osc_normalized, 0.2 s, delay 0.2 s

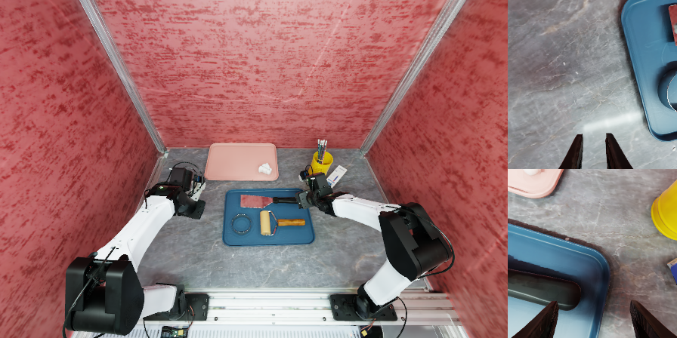R 403 -175 54, 60 9 -80, 29 -95 12, 65. L 296 271 118, 31 -9 -95, -27 -96 0, 20. Camera -52 59 797, 63 -1 -77, 0 -100 1

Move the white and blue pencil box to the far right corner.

[0.015, -0.095, -0.013, 0.011, -0.048, -0.219, -0.51, 0.000, 0.000, 0.000, 0.000, 0.000, 0.000, 0.56]
